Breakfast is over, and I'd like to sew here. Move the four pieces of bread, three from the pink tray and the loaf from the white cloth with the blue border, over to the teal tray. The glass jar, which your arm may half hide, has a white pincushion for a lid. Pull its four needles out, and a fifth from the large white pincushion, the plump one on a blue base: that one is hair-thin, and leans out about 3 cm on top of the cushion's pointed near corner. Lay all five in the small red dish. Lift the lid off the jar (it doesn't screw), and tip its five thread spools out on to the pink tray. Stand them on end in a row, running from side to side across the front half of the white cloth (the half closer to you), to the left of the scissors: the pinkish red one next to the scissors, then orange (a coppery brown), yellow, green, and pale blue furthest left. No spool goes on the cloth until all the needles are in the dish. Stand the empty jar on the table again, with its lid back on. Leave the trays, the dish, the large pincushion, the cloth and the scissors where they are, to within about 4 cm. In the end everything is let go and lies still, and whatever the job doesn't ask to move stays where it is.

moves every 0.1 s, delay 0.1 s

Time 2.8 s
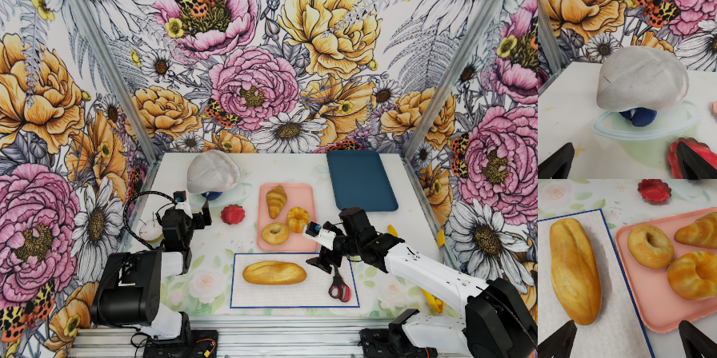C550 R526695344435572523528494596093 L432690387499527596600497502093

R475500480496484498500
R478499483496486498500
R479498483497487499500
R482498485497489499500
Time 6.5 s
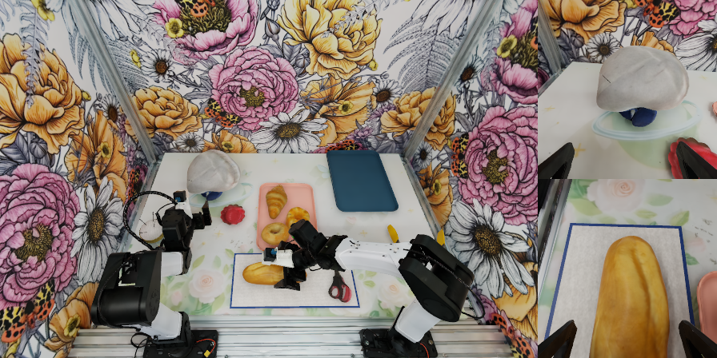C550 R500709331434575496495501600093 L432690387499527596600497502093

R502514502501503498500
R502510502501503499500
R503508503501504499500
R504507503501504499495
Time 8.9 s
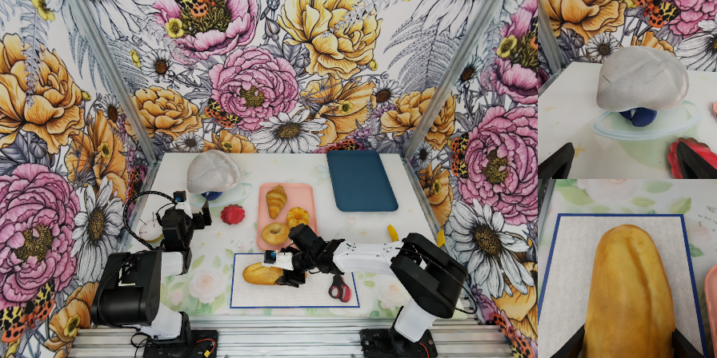C550 R501713331436577498499501600062 L432690387499527596600497502093

R494438504
R503434516502504502500
R516440525501509501500
R530464529499512499500
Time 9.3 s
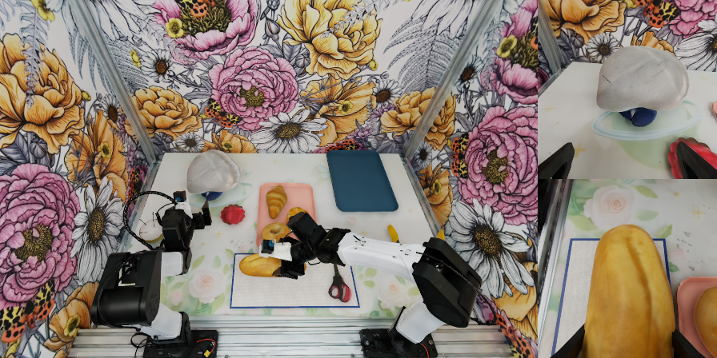C550 R500696335434575501501499600062 L432690387499527596600497502093

R536481532498514499500
R536490531499514499500
R523491520500509500500
R523490520501509501500
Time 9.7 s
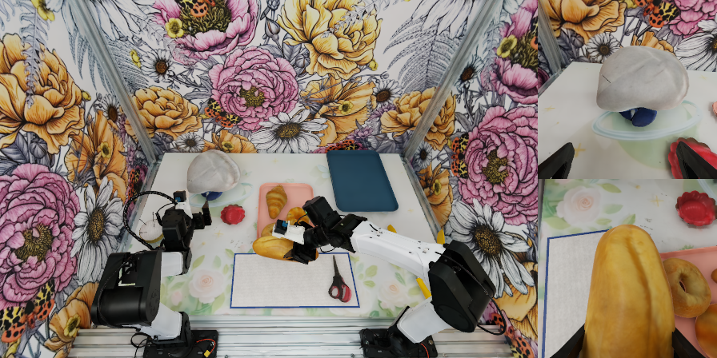C550 R511693346437577510517501599062 L432690387499527596600497502093

R525491523501510501500
R532491530501513502500
R524490522502510502500
R523490521502509502500
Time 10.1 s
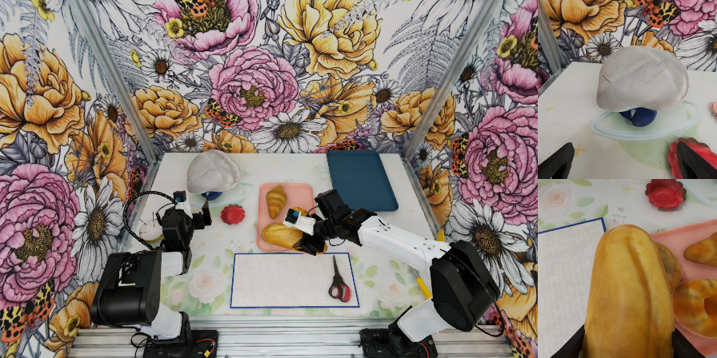C550 R520694354439578517529502596062 L432690387499527596600497502093

R523489523502510502500
R528489530503512502500
R523489524503509502500
R522490525503509502500
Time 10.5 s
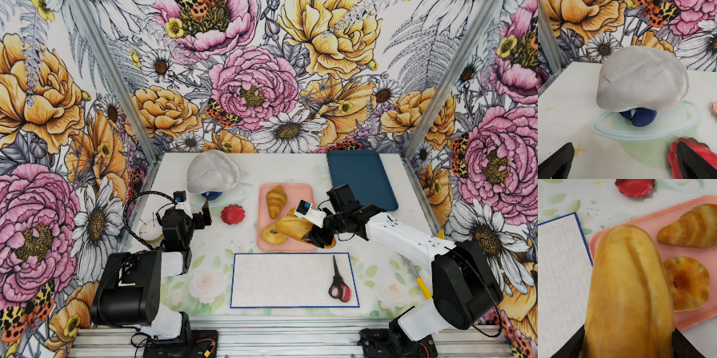C550 R528694361442578524540502592062 L432690387499527596600497502093

R522490528503510502500
R528490535503513502500
R520490529503510502500
R519489531503510502500
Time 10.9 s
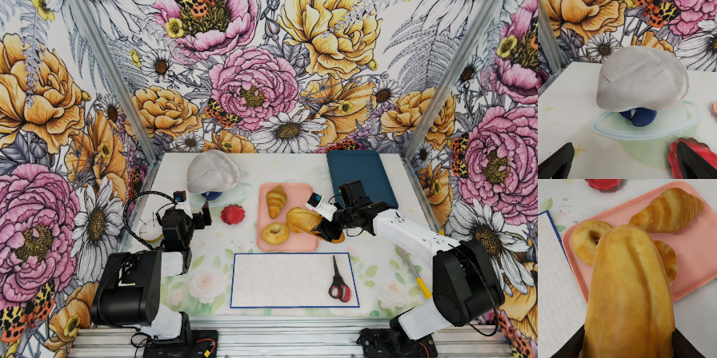C550 R537695368445578530550503586062 L432690387499527596600497502093

R521487535504510502500
R528486542504513502500
R521487534504510502500
R520487533505510502500
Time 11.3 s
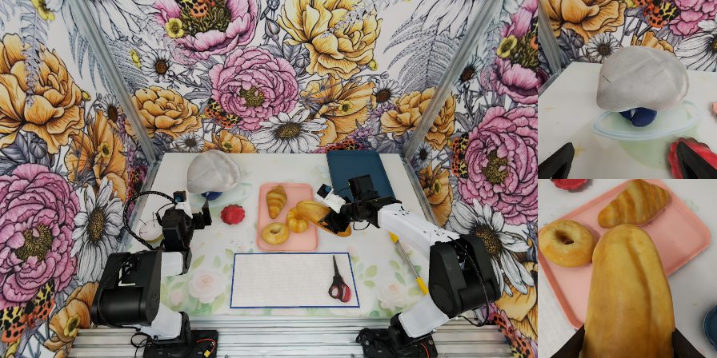C550 R545695376449578536560503580062 L432690387499527596600497502093

R522488534504511501500
R529488541505513501500
R523487535505511501500
R523487534505510501500
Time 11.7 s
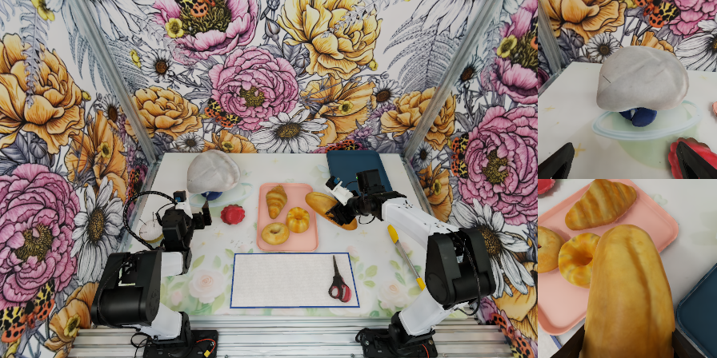C550 R552695384454578541569502572062 L432690387499527596600497502093

R524487535504511501500
R530487542504513501500
R524488533504511501500
R524489532504511501500
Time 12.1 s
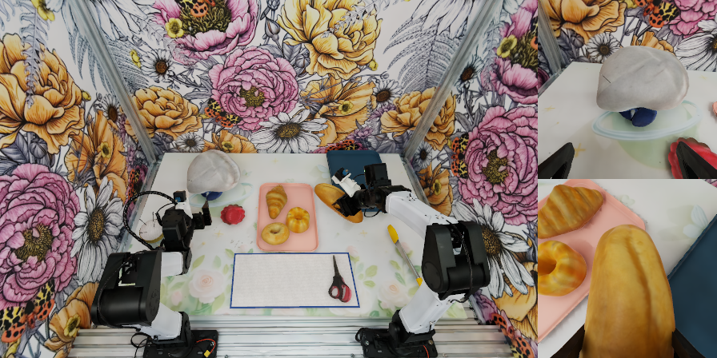C550 R560695392459578547577502564062 L432690387499527596600497502093

R525489533504512501500
R532488541505514501500
R526488534505511500500
R526487534505511500500
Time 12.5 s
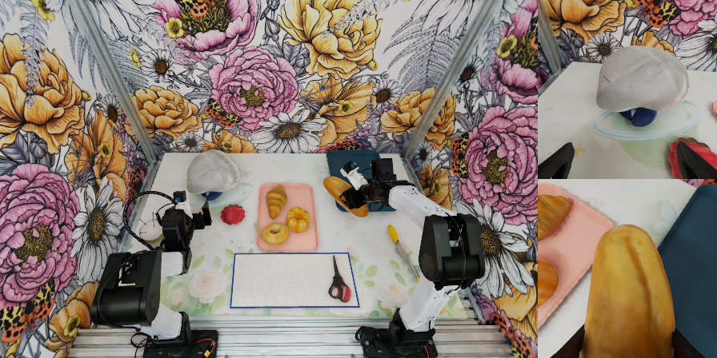C550 R568695400464578551584502555062 L432690387499527596600497502093

R527487536505512500500
R533487542504514500500
R528489532504512500500
R528490531503512500500
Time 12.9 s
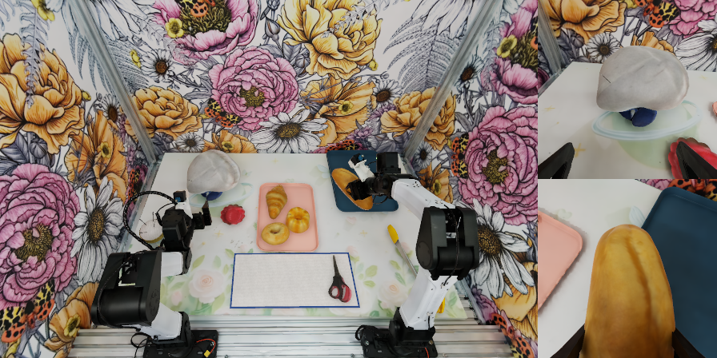C550 R576695409471578556589501545062 L432690387499527596600497502093

R528490531503512501500
R534489539503514501500
R529491530503512500500
R529492528502512500500
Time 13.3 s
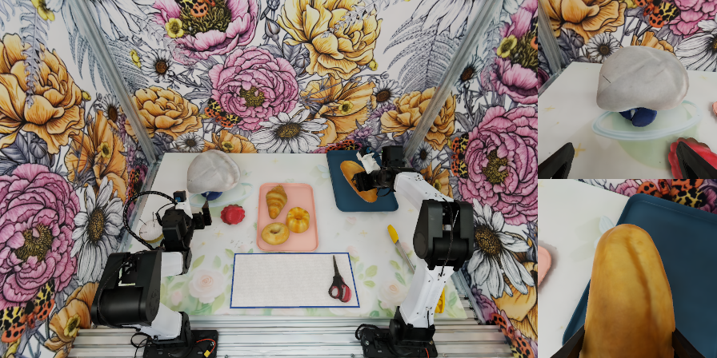C550 R584694418478577560594501534062 L432690387499527596600497502093

R529493529502513500500
R534491536502515500500
R529492527502512500500
R530493526501512500500
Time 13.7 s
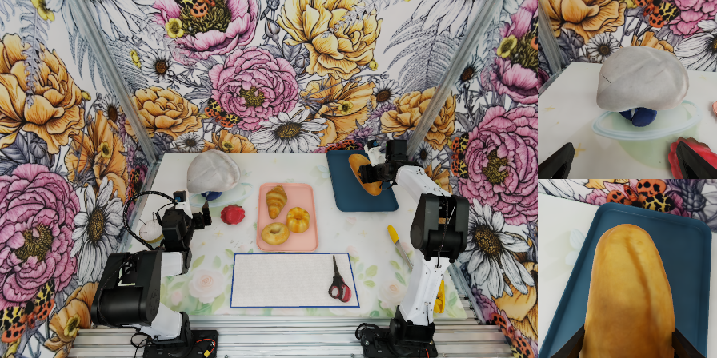C550 R592694427485576563597501523062 L432690387499527596600497502093

R531494527501513500500
R536494535502515500500
R529495524501512500500
R526504522500511500500
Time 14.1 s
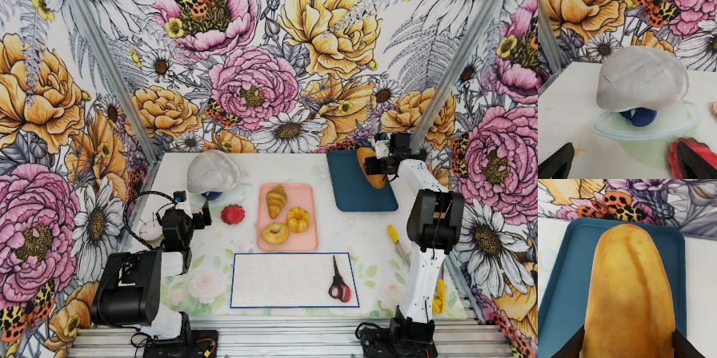C550 R600694436492576565599501511062 L432690387499527596600497502093

R524512523500510500500
R520511524501508500500
R514518519501506500500
R508518514501504500500
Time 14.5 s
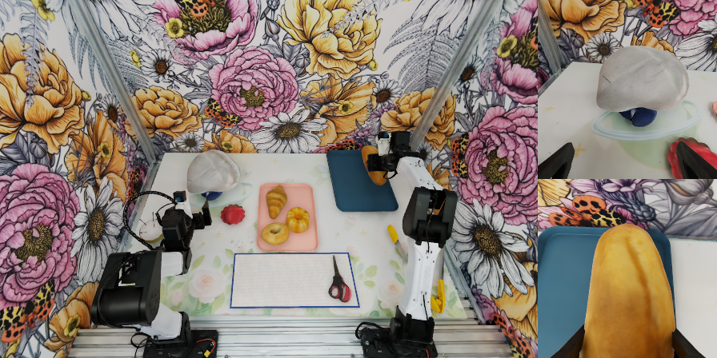C550 R604701441496577563600502505062 L432690387499527596600497502093

R504514514503502499500
R504510517504501499500
R503505517506501499500
R503501517506501499500
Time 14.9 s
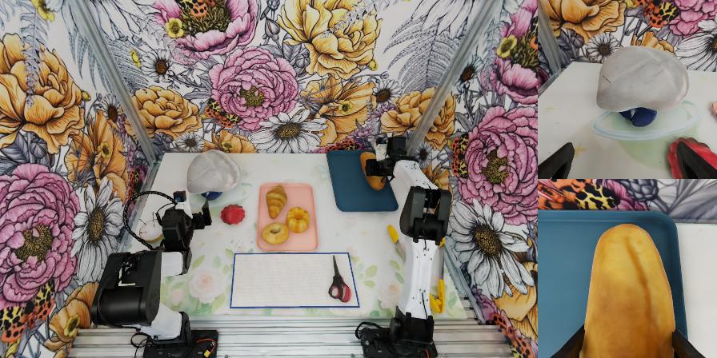C550 R604709441496579561600502504062 L432690387499527596600497502093

R503498516506501499500
R503498515506501499500
R504499514505501499500
R503498514505501499500
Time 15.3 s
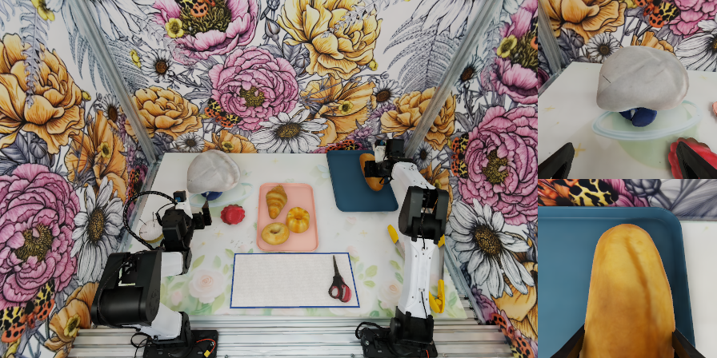C550 R605712443496579562600502503062 L432690387499527596600497502093

R503498514505501499500
R503497514505501499500
R503496512505501499500
R504496510504501499500
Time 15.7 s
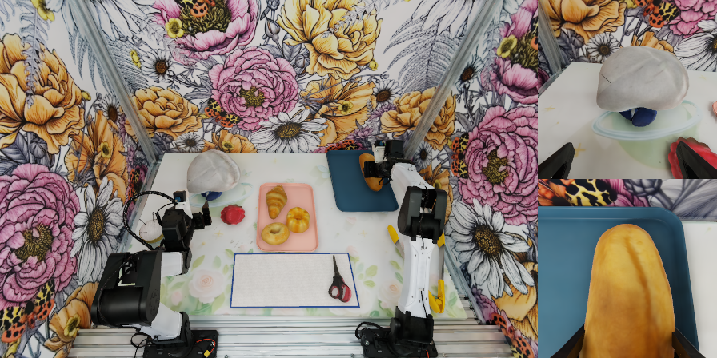C550 R605713444496578563600502503062 L432690387499527596600497502093

R503495509504501499500
R503495509504501499500
R503495509504501499500
R503496509504501499500
R503496508503501499500
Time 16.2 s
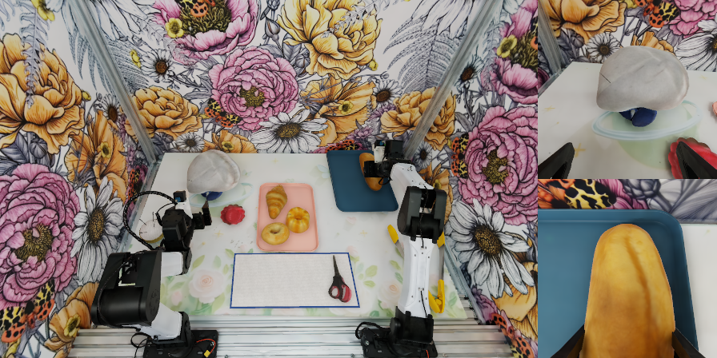C550 R605713445497577564600502503062 L432690387499527596600497502093

R502495506
R501496503
R500496501
R500497501
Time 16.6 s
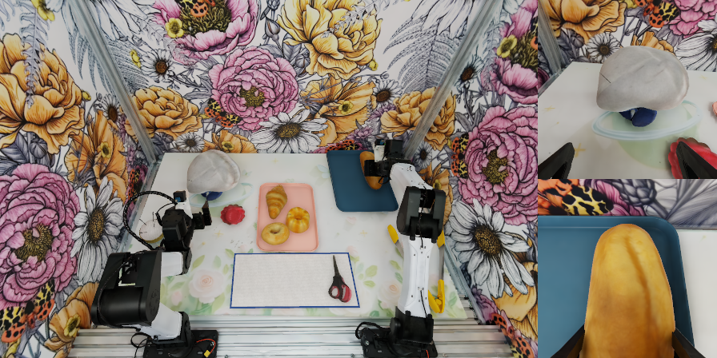C550 R606712446498576565600501502062 L432690387499527596600497502093

R500497500
R500497500
R500498500
R500498500
R500498500
R499498500
R500498500
hold
R500498500
R499498500500499500518
R499498500500499500518
R500498500500500500511
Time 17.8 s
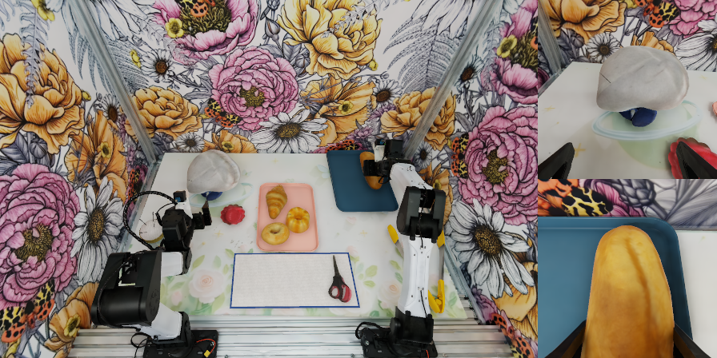C550 R606712447498576565600501502079 L432690387499527596600497502093

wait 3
R502490494
R504480490
R503467484
R502454479
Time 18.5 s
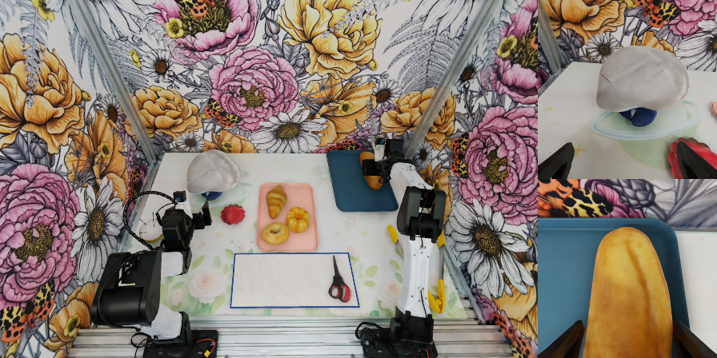C550 R606710446498576564600501502079 L432690387499527596600497502093

R495444468500499499495
R488441460499497499495
R478462457496495499490
R470482460494493498490
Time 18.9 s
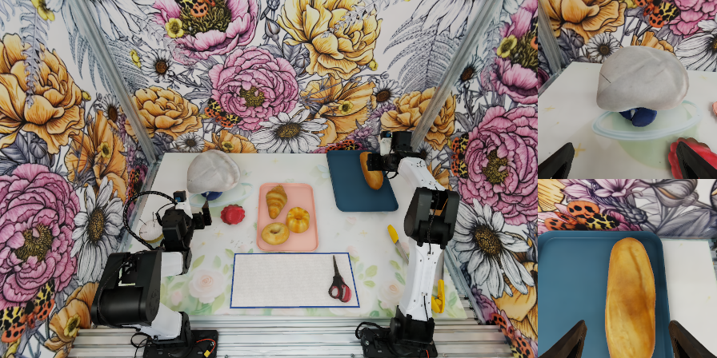C550 R604691437498575566600500502072 L432690387499527596600497502093

R463502461492491498490
R468513469491492498490
R470512470492492498490
R472504470494493498494
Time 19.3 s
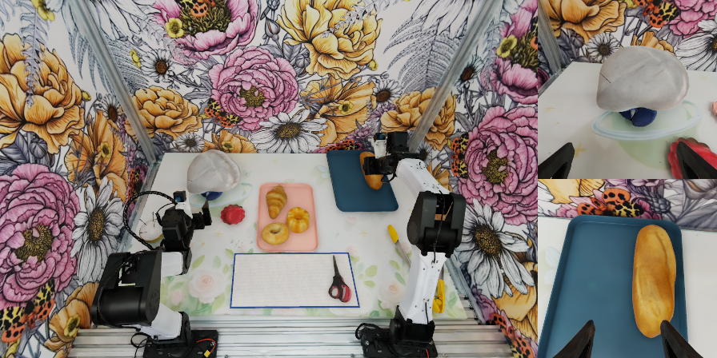C550 R593692428493579561599500511056 L432690387499527596600497502093

R467500465494492498500
R475496473496493498500
R471497473496492498500
R471502470495493498500
